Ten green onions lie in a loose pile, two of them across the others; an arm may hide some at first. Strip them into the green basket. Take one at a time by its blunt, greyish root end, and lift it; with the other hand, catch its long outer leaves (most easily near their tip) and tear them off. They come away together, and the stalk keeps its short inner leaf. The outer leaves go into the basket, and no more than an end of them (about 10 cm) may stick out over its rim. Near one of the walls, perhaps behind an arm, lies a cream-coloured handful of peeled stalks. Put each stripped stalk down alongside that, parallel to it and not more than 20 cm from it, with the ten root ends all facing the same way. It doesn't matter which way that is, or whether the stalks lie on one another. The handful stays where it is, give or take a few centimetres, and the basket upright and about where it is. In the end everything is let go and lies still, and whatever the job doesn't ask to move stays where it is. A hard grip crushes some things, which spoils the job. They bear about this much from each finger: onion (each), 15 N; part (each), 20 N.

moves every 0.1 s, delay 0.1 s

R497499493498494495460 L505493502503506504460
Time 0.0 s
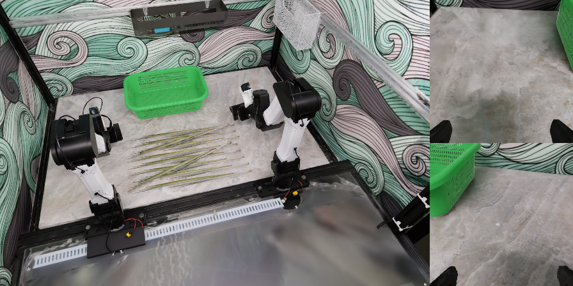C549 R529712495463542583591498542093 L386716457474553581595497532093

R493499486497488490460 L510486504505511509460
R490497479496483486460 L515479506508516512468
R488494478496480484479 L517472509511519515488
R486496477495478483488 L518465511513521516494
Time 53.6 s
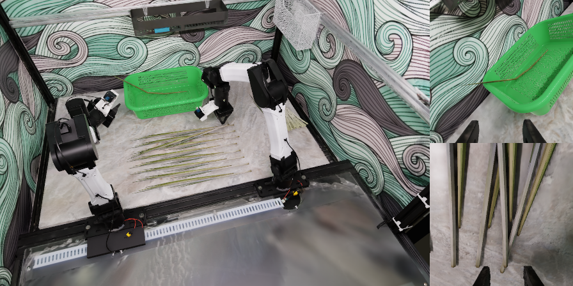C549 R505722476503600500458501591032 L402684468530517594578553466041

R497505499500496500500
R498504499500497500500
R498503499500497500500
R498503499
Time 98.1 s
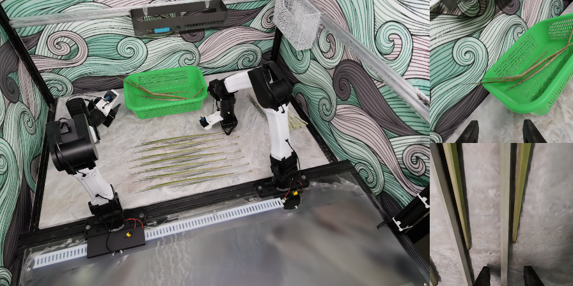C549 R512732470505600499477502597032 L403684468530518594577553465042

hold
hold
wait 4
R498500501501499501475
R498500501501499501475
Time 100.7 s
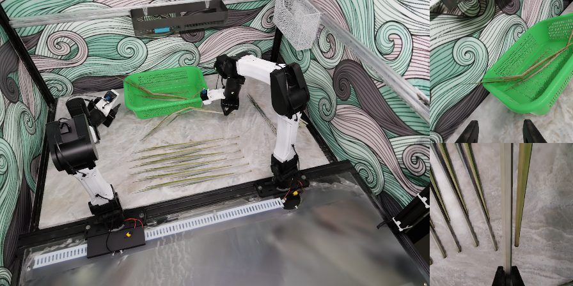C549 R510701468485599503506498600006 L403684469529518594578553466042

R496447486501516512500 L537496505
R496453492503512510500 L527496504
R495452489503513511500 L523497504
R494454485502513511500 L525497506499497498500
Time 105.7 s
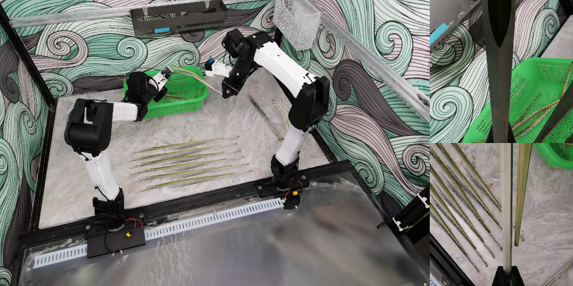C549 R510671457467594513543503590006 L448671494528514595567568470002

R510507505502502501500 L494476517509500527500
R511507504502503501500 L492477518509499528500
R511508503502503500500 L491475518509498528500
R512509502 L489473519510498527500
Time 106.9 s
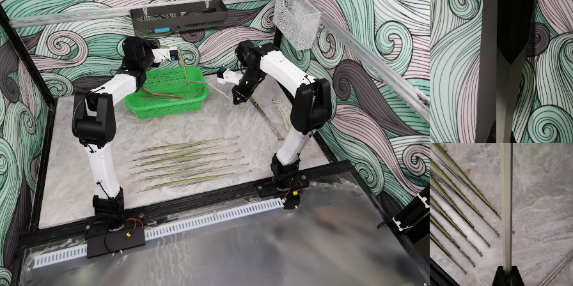C549 R523683464470594515552503585006 L445644511521502598504600497002

R529501497502497501500 L495512510493490507500
R526506498500500499500 L498514510492488506500
R528511499498504498500 L499515510491486506500
R525511498497505498500 L498512509492487505500
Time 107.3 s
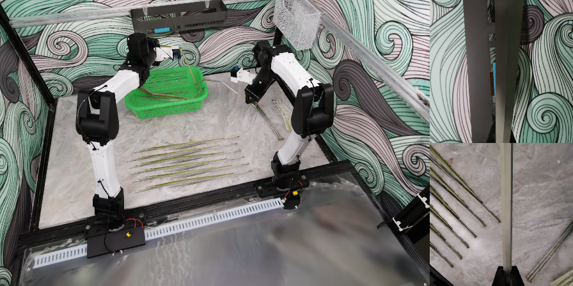C549 R534685466471594517555502583006 L444647514509510599497599490002

R526512501496511497500 L500521511491487506500
R525514504495515496500 L500531513489486507500
R526517506494518495500 L503540516489488507500
R527519508493520494500 L505547516489490507500
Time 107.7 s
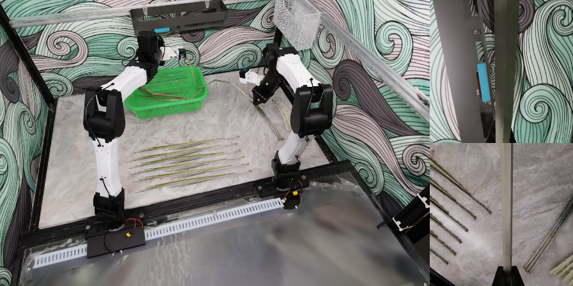C549 R542688468475595517566503575006 L446654519497518598493598481002

R524518508494519494500 L504546514490492506500
R524518507494519494500 L496542513491492506500
R525518507494519494500 L490538511492493506500
R524517507494519494500 L487533509494494505500
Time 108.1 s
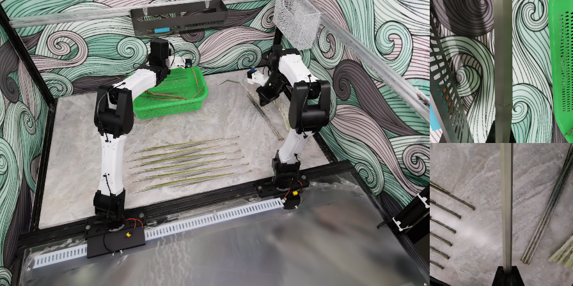C549 R550693471482597516578504562006 L447670523489529595488594469002

R524518506494519494500 L478531507494494505500
R524518505494519494500 L471529505493494505500
R523518504494519494500 L464528504493494505500
R523524502494517494500 L460531502492494505500
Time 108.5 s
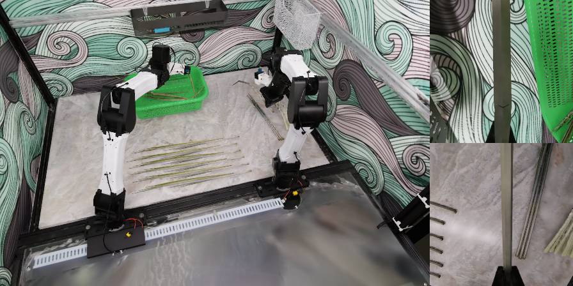C549 R556698474489598514588503547006 L441678525483535592485592463002

R522529500493515494500 L462537501491494506500
R521531498493514495500 L467542499490495506500
R517536495494510495500 L472548498489496506500
R514540490494506495500 L474549497489496506500
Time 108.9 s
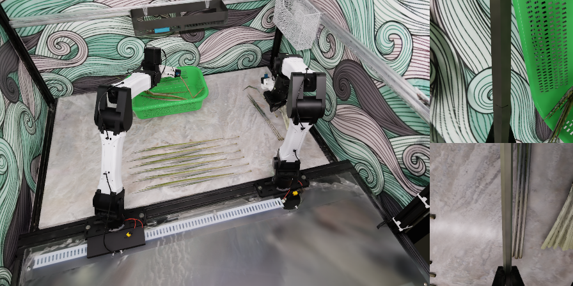C549 R562707475494599509593503536006 L430685526476539589483589457002

R511542487494503495500 L476549496489496506500
R509532491496502496500 L481540496491497505500
R508527494497502496500 L484535496493497504500
R507523495498501496500 L486530496494497503500
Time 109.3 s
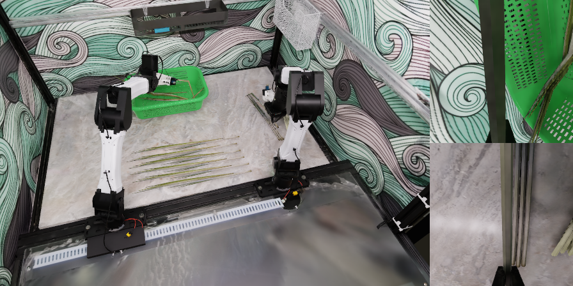C549 R564718471496600503594503534006 L424695525471545585481584449002

R506523492497501496500 L487529497494497503500
R506521491497501497500 L487528497495497503500
R506517492497501497500 L488525497495497502500
R505514493497501497500 L489522497496497502500
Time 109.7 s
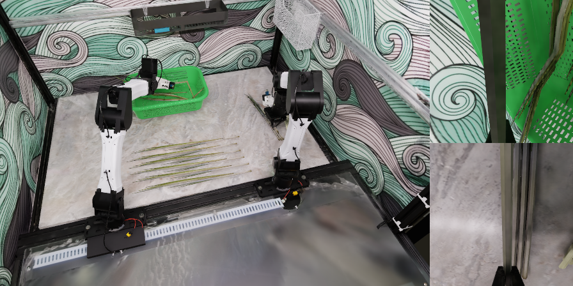C549 R565724470497600502594502533006 L422700525469547583480582446002

R505513493497501497500 L490519497496498502500
R504513491497500497500 L491519497497498502500
R504512491496500497500 L491519497496498502500
R505512490496500497500 L490520497496498502500
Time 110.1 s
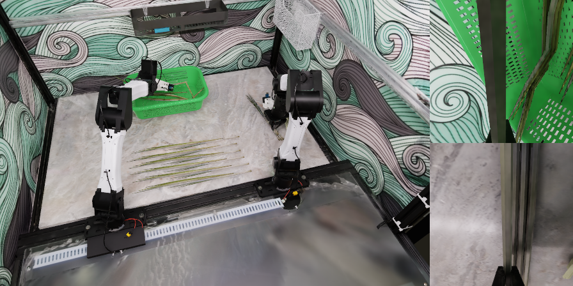C549 R565727470498600502594502533006 L421703525467548581480580444002

R504510491496500497500 L492518497497498501500
R504507491496500497500 L493515498497499501500
R504505492497500498500 L494513498
R503504492497500498500 L494512498
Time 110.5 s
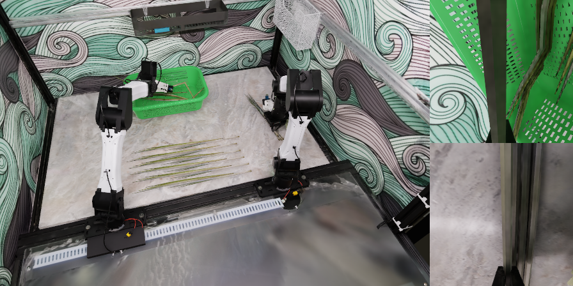C549 R566729470498600502594501533006 L420704525467549581479580443002

R503504492497500498500 L495512498
R503504491497500498500 L495512498
R502503492497500498500 L496511498
R502502494497500498500 L497509498
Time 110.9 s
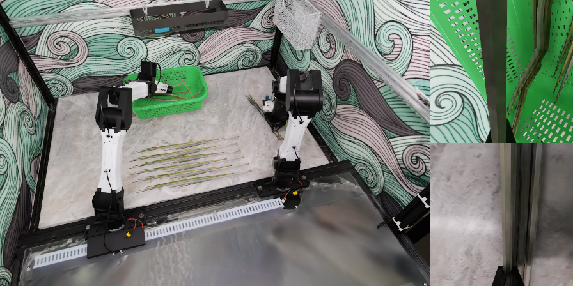C549 R566729469499600501594501533006 L419706525466550580479579442002

R501500496 L499504499
R501500497
R500500498 L501497501
L501497501
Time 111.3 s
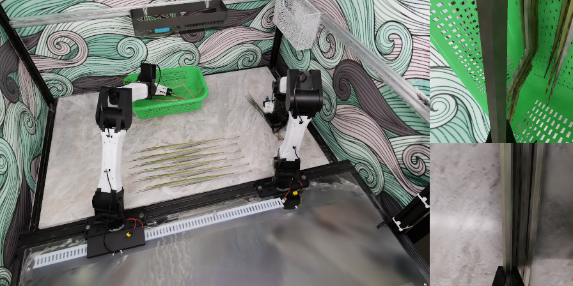C549 R566730468500600499594500533006 L418708524466551579479578441002

L501498501
L501498501
L501498500
hold
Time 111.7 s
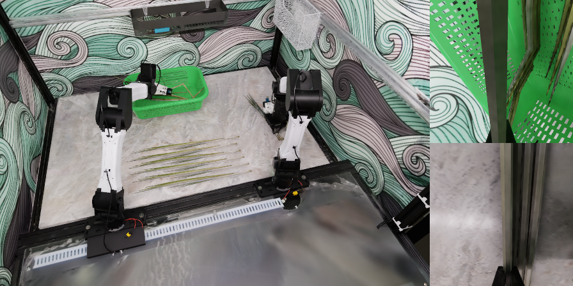C549 R567730467500600498594501533006 L418708524466550579479578441002

R500499502
R500499502
R500499502
R500499502
R500499502
R500499502
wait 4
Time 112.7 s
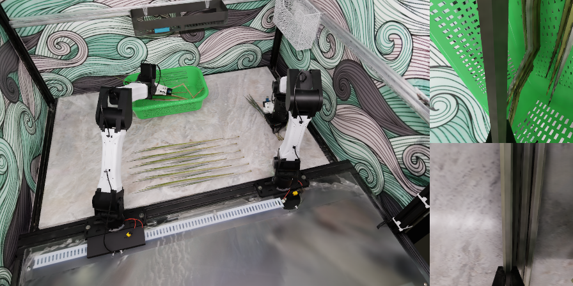C549 R567730467500600499594500533006 L418708524466550579479578441002

R500500500501500500513 L499499500501499500528
R500500500501500500513 L499499500501499500528
R500500500501500500508 L500498500501500500516
L500498501
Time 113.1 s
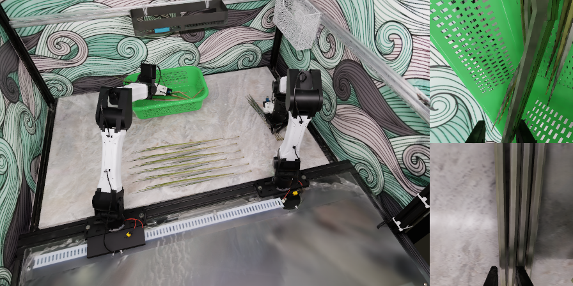C549 R567730467500600499594500533018 L418708524465550579479578441029

L500498501
L500498500
R500488499500493500500 L504487492502501492500
R500476499500485500500 L508476483504502485500
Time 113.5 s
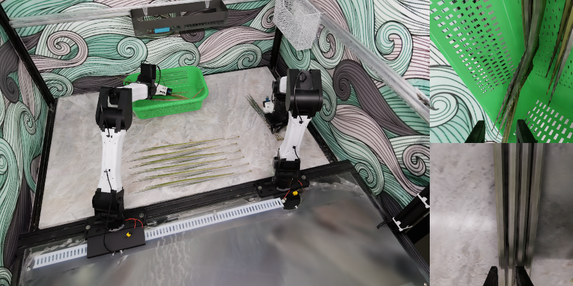C549 R567730468500600499594500533018 L418709524465550579480578441029

R497466499500478500500 L511462477507502478500
R493460499500474500500 L512445477510502474500
R483468495499473500515 L511438479512502472500
R473477490497471499515 L509445478510503472500
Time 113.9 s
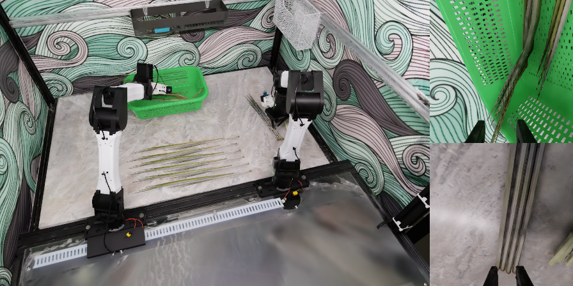C549 R565720470501600502586498551025 L421698516477551583496584447029

R467487487496471499508 L505458473508504472513
R466492489497472499500 L501467469506504471513
R466494492498473499500 L496476465506504471507
R466495494499474499500 L493478464508505471500
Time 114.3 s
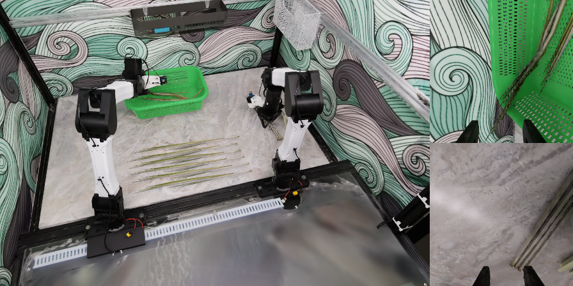C549 R554718467501600499570500571032 L420690508489551585514586451041

R466495495499474499500 L491481464510505471500
R467497495499474499500 L491482464511505471500
R467499495498474499500 L492482466513506471500
R467501495498474499500 L493481466513506471500
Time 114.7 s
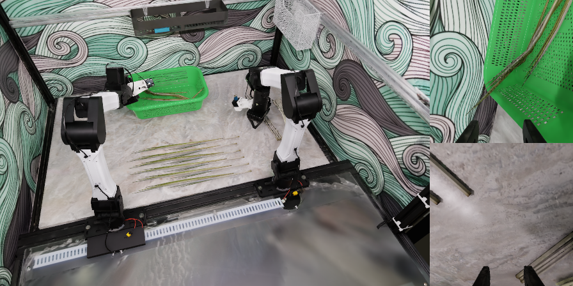C549 R541717466502600501546499589032 L413690492503548588540580455041

R466502495498474499500 L493480467514507472500
R466501495498474499500 L493479467514507472500
R466501495498474499500 L493479466514508472500
R467501496498475498500 L494479466514508473500
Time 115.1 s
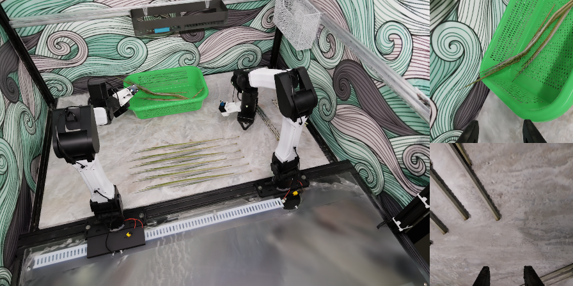C549 R530717465502600500524499597032 L407690482513539591558571461041

R478501496498481498500 L500478477512508480500
R481503496498483498500 L502479480511508483500
R485504496498485498500 L502479482510507485500
R483505496498485498500 L499484479509506485500
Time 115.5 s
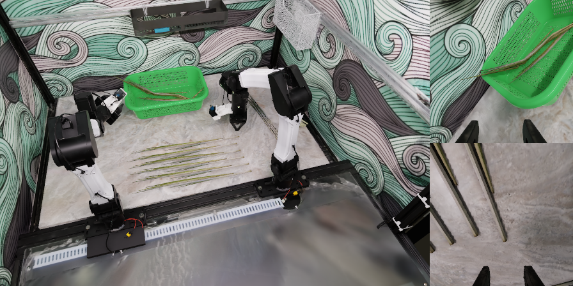C549 R522718464503600501505499600032 L403689473523528593571560465041

R485504496498486499500 L498485482508505487500
R489506498498487499500 L502485490506505492500
R493508499499489499500 L505485495505505496500
R494510500499489500500 L506487498504504498500
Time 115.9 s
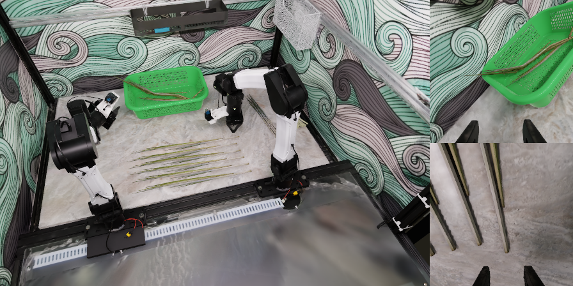C549 R518719463504600500494500600032 L401688469527521594578553466041

R494511500499490500500 L504489498503503499500
R495513498498490499500 L503491498503503499500
R496515496498490499500 L503492498502502499500
R497514495498490499500 L502493498
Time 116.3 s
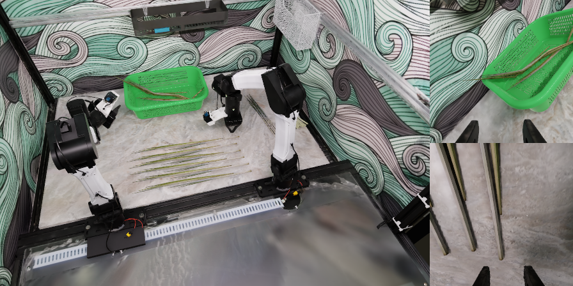C549 R516721464503600502486499599032 L402686469529519594578553466041

R499511495498493499500 L501496499
R500508495497495498500
R500507495497496498500
R501507494497496498500
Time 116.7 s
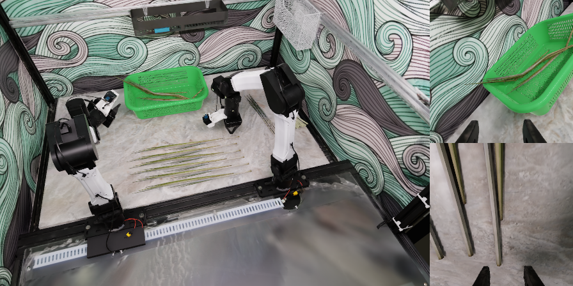C549 R516722464503600502482499598032 L403684468530517594577553466041

R501505495497497498500
R501504496498498499500
R501503496
R501502497
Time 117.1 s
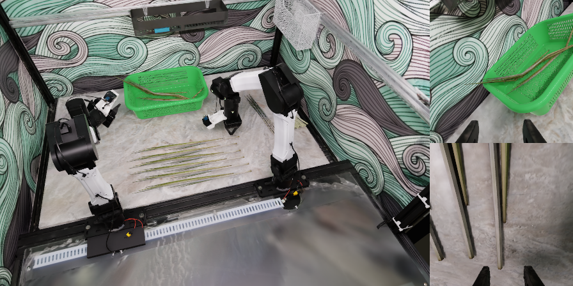C549 R515724463504600501479500598032 L403684468530517594577553466041

R501501497
R501501498
R501501498
hold
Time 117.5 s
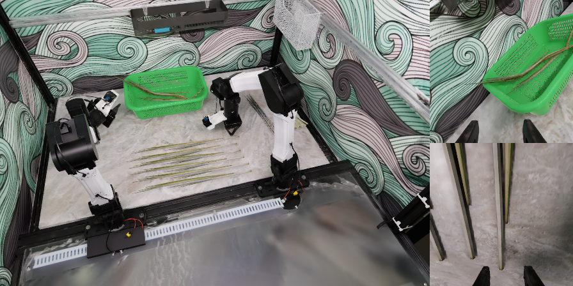C549 R516724463504600500479501598032 L403684468530517594577553466041

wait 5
R500505500
R499510499499499500500
R499513500
R497510502
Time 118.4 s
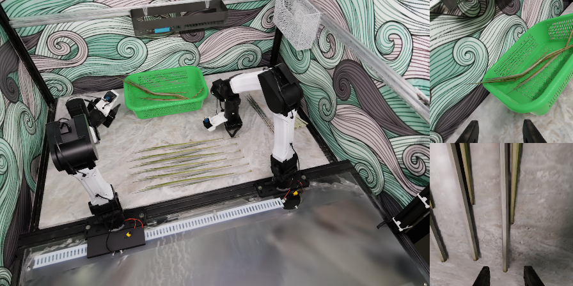C549 R517726461505600498479503598032 L403685468530517594578553466041

R496508503
R495507504502499503500
R496509504501499503500
R496511503501498502500
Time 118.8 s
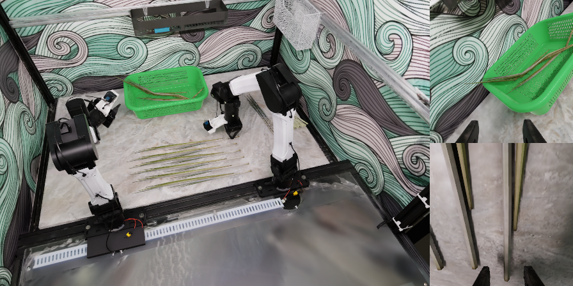C549 R517729461505600498478503598032 L403685468530517594578553466041

R496510504
R496507505
R496503505
R496501505
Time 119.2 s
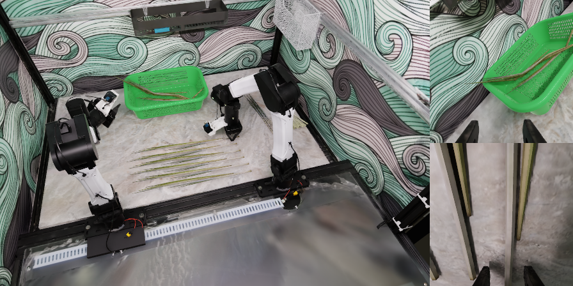C549 R516731461505600498477503597032 L403685468530517594578553466041

R497501504
R497501503
R497501503
R498501503
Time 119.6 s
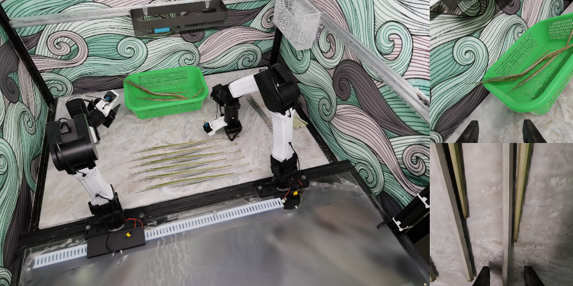C549 R516731462504600499477502597032 L403685468530517594578553466041

R498501502
hold
hold
hold
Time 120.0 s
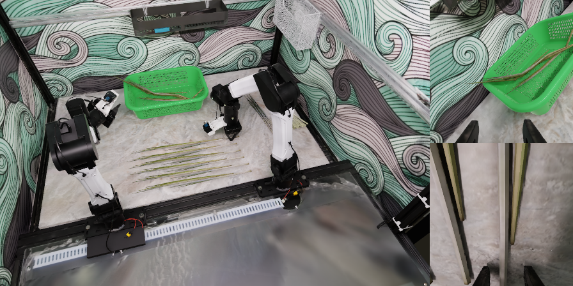C549 R515732462504600499477502597032 L403685468530517594578553466041

hold
R500499500500500501475
R500499500500500501475
R500499500500500500488
hold
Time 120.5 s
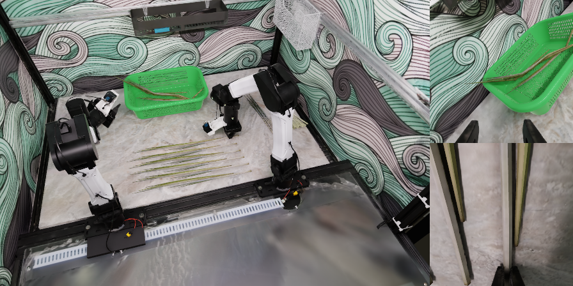C549 R515732462503600499476502597006 L403685468530517594578553466041

hold
hold
R500484500500505503500
R500469500501509506500
R499456500501512508500
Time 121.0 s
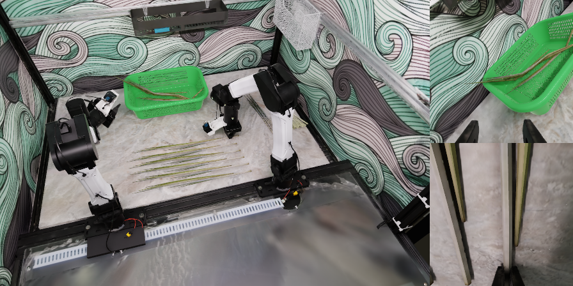C549 R516731461503600498478503597006 L403685468530517594578553466041

R497445503502515511500
R496443502502516511500
R498446498500516510500
R498448494499516510500
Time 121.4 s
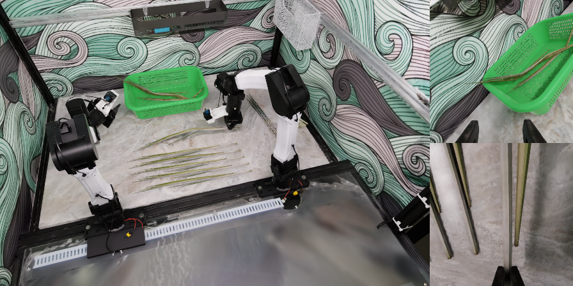C549 R515715463492600502491497600006 L403685468530517594578553466041

R497448493499516510500
R496448492499516510500
R494447491499516511500 L514498502
R493447490499517511500 L527497503
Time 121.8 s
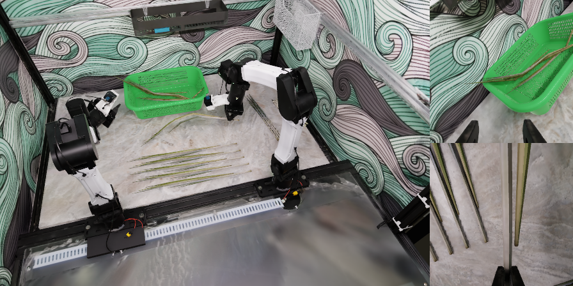C549 R513701462483599504505497600006 L402685468529518594578553466041

R493448489499517511500 L537495504
R492448488500517511500 L541492504
R491448488500517511500 L538487504
R489448487500516511500 L536487504502497500500
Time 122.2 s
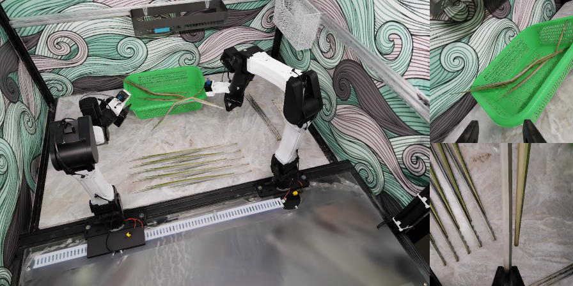C549 R512686460476597507520498598006 L416685470532519593576553463041

R488448487500516512500 L535489504501497499500
R489449487500516512500 L533489504501496499500
R491453487500516511500 L530489504501496499500
R493462489500513509500 L521487503502496499500
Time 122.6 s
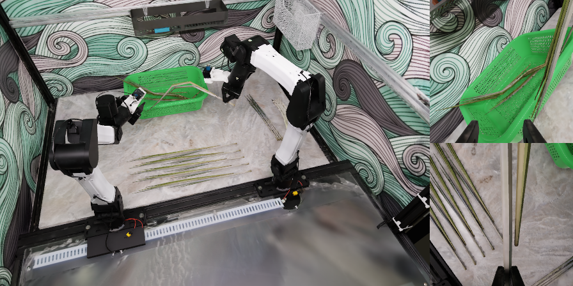C549 R508673458468594511534500594006 L429685471532520592575554462041

R496475492500509506500 L516485504502496499500
R499485495500506504500 L515484505503497499500
R499489498501503504500 L517482505503498499500
R498489499502502504500 L516482505503498499500
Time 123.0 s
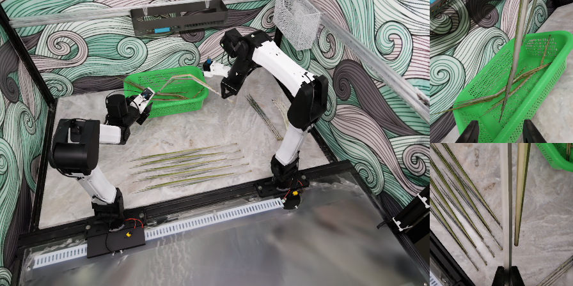C549 R508669456467594512539502592006 L434685472531521593576554463041

R497488500503502504500 L512484504503498499500
R498488500503502504500 L510486504503498498500
R498489500503501504500 L510487504503499498500
R498491500503500503500 L511487504503499498500
